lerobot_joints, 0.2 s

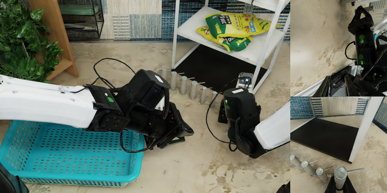R joints 25 88 17 44 37 16, 345 -252 76, 89 -23 -38, -24 -97 3, 13. L joints -62 86 52 -7 8 -78, 179 -79 142, 21 -72 -65, 12 -65 75, 28. Camera -244 0 713, 69 2 -72, 2 -100 -2
{"right_j1.pos": 25.1, "right_j2.pos": 88.1, "right_j3.pos": 17.1, "right_j4.pos": 44.1, "right_j5.pos": 37.0, "right_j6.pos": 15.8, "right_grip.pos": 14, "left_j1.pos": -62.3, "left_j2.pos": 86.5, "left_j3.pos": 52.4, "left_j4.pos": -6.9, "left_j5.pos": 7.7, "left_j6.pos": -77.6, "left_grip.pos": 29}

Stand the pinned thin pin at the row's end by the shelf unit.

{"right_j1.pos": 24.4, "right_j2.pos": 95.9, "right_j3.pos": 16.0, "right_j4.pos": 54.6, "right_j5.pos": 35.7, "right_j6.pos": 15.0, "right_grip.pos": 0, "left_j1.pos": -62.3, "left_j2.pos": 86.5, "left_j3.pos": 52.4, "left_j4.pos": -6.9, "left_j5.pos": 7.7, "left_j6.pos": -77.6, "left_grip.pos": 30}
